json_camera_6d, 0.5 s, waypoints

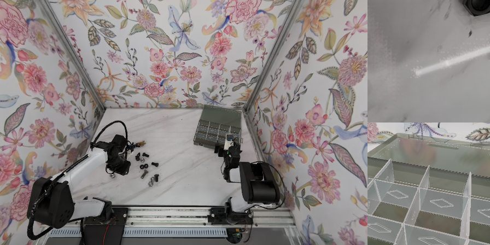R 251 121 933, 7 -54 84, 100 2 -7, 95. L -324 262 836, 0 62 78, 94 26 -21, 40. Camera 899, 0 -64 -77
{"right": {"position": [0.251, 0.121, 0.933], "rotation": [-0.021, -0.842, -0.540, 0.997, 0.020, -0.069], "gripper": 0.095}, "left": {"position": [-0.324, 0.262, 0.836], "rotation": [0.338, -0.737, 0.586, 0.941, 0.262, -0.215], "gripper": 0.040}}

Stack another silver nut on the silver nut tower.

{"right": {"position": [0.251, 0.121, 0.933], "rotation": [-0.020, -0.841, -0.540, 0.997, 0.020, -0.069], "gripper": 0.095}, "left": {"position": [-0.187, 0.302, 0.824], "rotation": [0.401, -0.703, 0.587, 0.916, 0.308, -0.257], "gripper": 0.041}}
